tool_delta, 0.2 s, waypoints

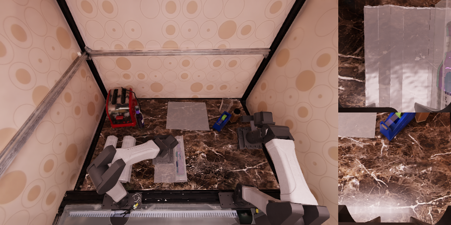R 381 676 328, 0 91 41, 100 0 1, 50. L -31 847 310, 3 96 28, 100 -4 3, 68. Camera 876, 0 77 64, 100 0 0

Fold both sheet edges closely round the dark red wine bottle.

R500500500500500500499 L493494515503497502499
